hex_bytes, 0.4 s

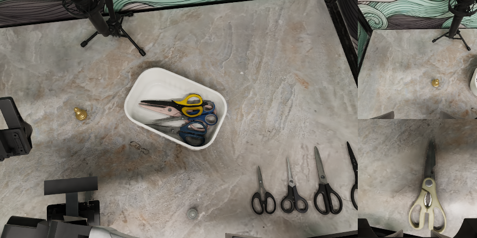R -215 663 -49, -28 95 16, 96 26 12, 45. L -320 519 154, -11 67 74, 99 1 14, 74. Camera 735, 0 94 33, 100 0 0

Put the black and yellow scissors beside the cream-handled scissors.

98A88D65C8E283A6F562F800800800800800800005
